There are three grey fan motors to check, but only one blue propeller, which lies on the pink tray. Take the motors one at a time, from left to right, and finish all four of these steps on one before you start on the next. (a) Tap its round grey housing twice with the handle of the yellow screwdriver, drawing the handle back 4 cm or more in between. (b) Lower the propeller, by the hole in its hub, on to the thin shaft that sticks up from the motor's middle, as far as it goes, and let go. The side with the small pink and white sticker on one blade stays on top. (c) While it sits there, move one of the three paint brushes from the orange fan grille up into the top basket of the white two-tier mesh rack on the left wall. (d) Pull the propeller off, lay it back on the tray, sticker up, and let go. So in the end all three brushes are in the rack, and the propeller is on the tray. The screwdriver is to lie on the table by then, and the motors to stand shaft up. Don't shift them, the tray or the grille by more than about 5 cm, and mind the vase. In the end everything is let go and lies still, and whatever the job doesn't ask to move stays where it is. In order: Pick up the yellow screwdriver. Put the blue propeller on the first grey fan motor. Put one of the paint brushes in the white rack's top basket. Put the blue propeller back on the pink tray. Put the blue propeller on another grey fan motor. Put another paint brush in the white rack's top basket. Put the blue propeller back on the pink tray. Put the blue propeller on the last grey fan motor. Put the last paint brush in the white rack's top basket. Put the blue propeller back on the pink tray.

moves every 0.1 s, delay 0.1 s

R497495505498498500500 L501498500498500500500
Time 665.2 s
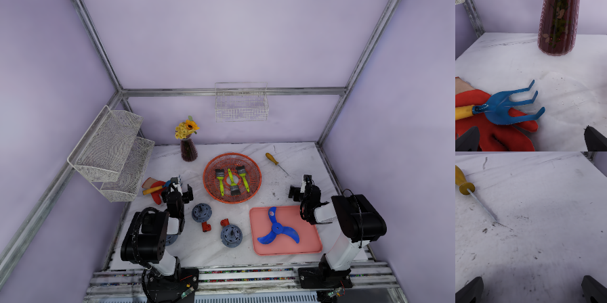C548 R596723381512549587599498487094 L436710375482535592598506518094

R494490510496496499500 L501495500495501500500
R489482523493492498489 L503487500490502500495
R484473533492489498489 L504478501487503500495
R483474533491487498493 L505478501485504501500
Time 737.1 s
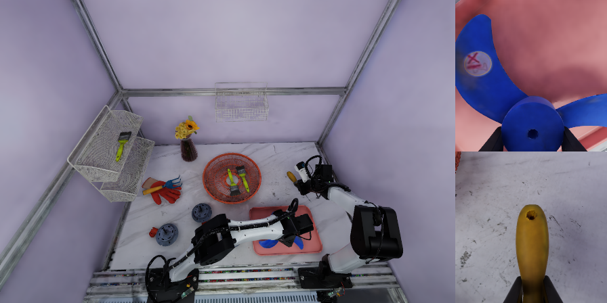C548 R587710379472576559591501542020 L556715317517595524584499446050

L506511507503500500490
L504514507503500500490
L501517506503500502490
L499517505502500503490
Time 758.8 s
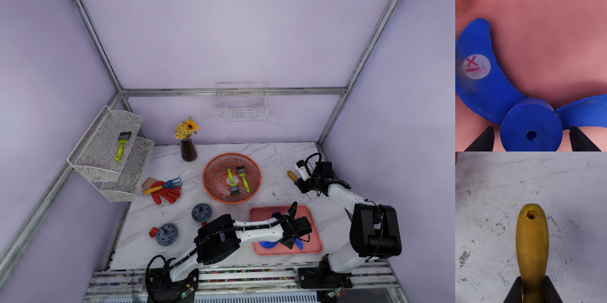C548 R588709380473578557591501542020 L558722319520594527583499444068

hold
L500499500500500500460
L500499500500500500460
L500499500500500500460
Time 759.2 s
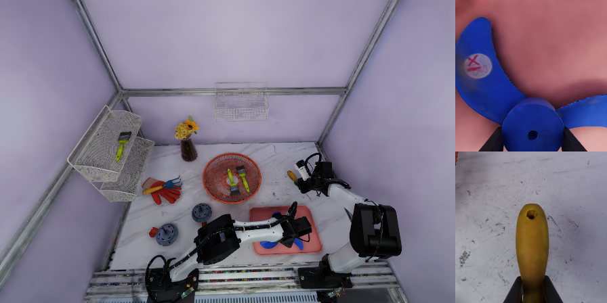C548 R588709380473578557591501542020 L558722319520594527583499444050

L500499500500500500460
L500499500501500500460
L500490500
L500481500
L492464503
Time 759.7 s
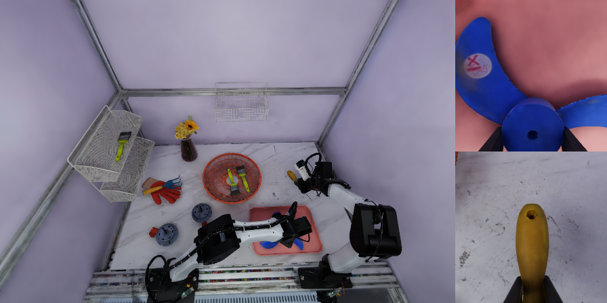C548 R588709380473578557591501542020 L558722319519594527583499444050

L487447505
L477441507
L470438510501500496490
L465442513501499496490
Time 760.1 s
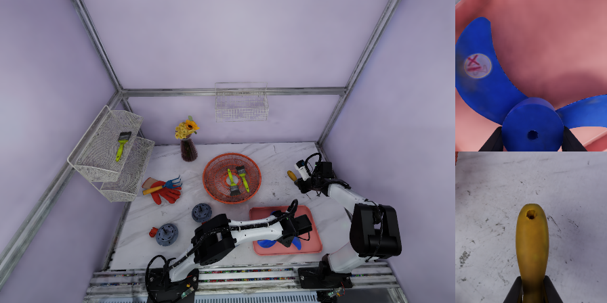C548 R588709380473578557591501542020 L553711319518595526582500443050

L459454513
L458464510
L457468508
L457470508
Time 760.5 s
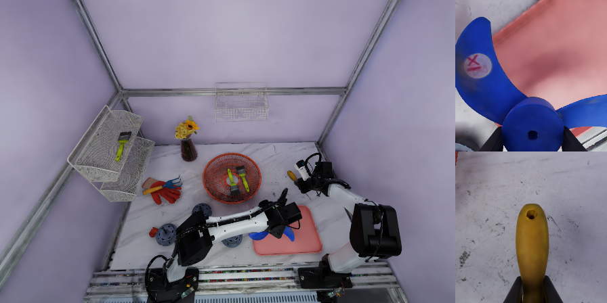C548 R588709380473578557591501542020 L542702322518595527583500445050

L456471509
L455477510
L455482510
L455486510501502498490
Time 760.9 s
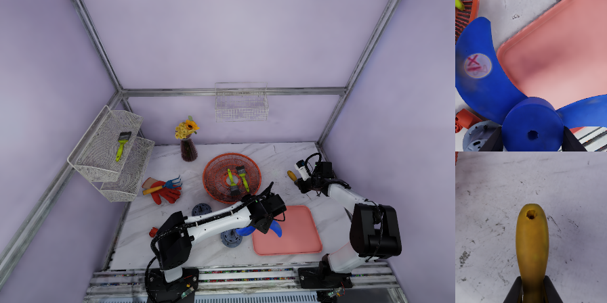C548 R588709380473578557591501542020 L528696325517595526584500445050

L457487510501502497490
L458487510502502497490
L460486510502503496490
L461487511503503496490
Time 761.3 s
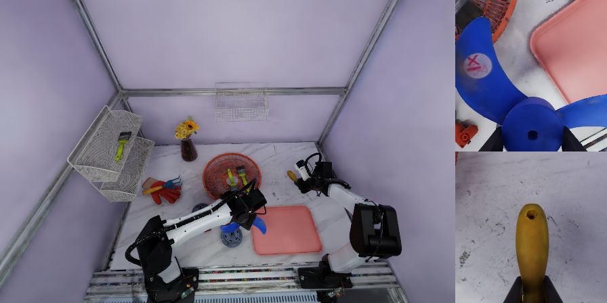C548 R588709380473578557591501542020 L511696328515596525584501446050

L461488511502503496490
L461488511502503496490
L461489511502503496490
L460490509502504497490
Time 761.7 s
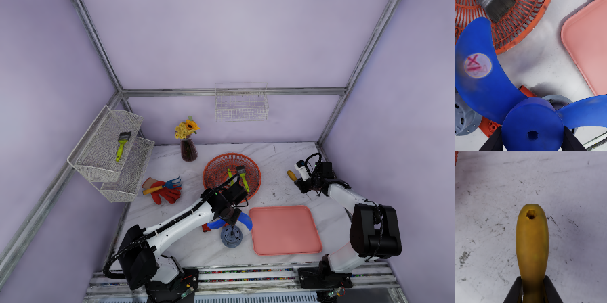C548 R588709380473578557591501542020 L499694331516595526584500446050

L460491508502504498490
L460491507502504498490
L460492506502505498490
L459493506501505498490
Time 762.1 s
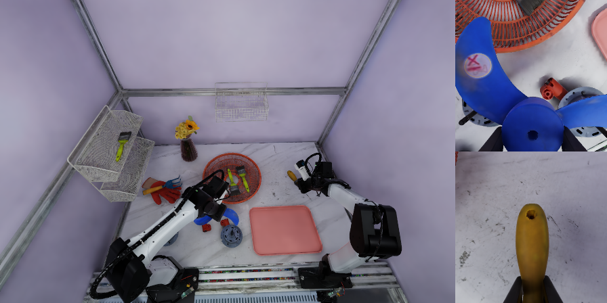C548 R588709380473578557591501542020 L484693335516595527585500448050

L462494505501505498490
L474495502501506498490
L481496500502506498490
L484495500502506498490
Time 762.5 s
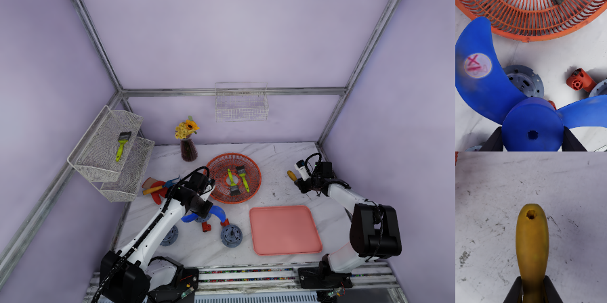C548 R588709380473578557591501542020 L471693338516595526585500447050

L484495501502504498490
L485494502502503498490
L489494500502503498490
L492494499502503497490
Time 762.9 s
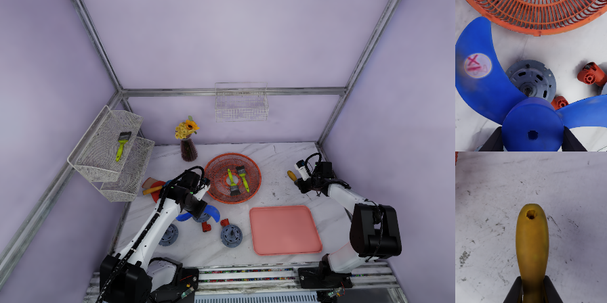C548 R588709380473578557591501542020 L465693339516595526584501446050

L493494499502503497490
L494494499502502497490
L494494499502502498490
L494495499502502498490
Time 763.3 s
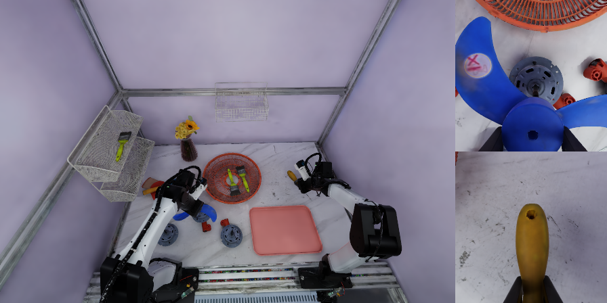C548 R588709380473578557591501542020 L463694339516595525584500445050

L496495499502502498490
L499494499502501497490
L501494498502501497490
L502494498502501497490
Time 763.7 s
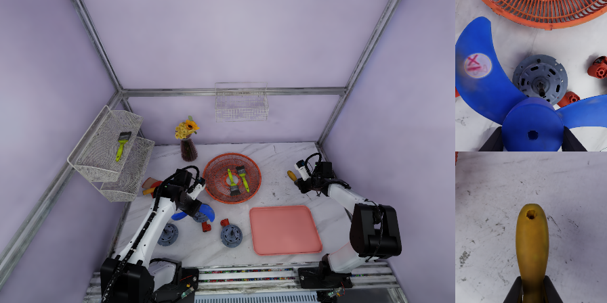C548 R588709380473578557591501542020 L461694339516595525583501444050

L501494498502501497490
L501494498502501497490
L501495498
L502497499
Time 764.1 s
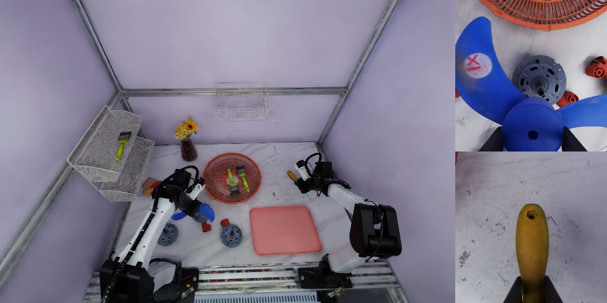C548 R588709380473578557591501542020 L461692339518595527583500444050

hold
hold
hold
hold
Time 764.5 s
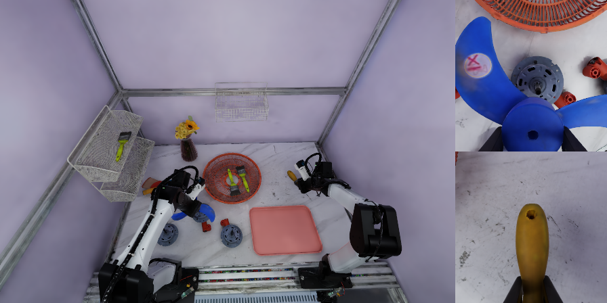C548 R588709380473578557591501542020 L461692339519594527583499444050

L505503504501500500490
L509505508502500500490
L509505508
L510506511503499500490
L509507512503498501490
L508508512502498501490
